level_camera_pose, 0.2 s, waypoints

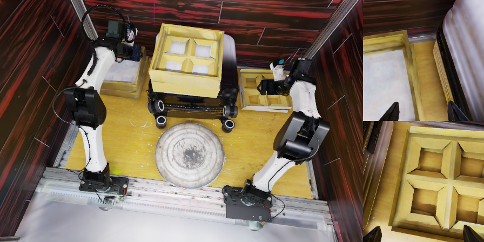R 408 747 565, -14 81 56, 99 8 12, 86. L -205 697 717, 24 75 62, 96 -8 -28, 52. Camera 914, 1 89 46, 100 -1 0
R602687391486581556599508512086 L449674429524575562596492472052

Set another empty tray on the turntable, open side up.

R608689394496581559600504502086 L448680432515576563598496481052
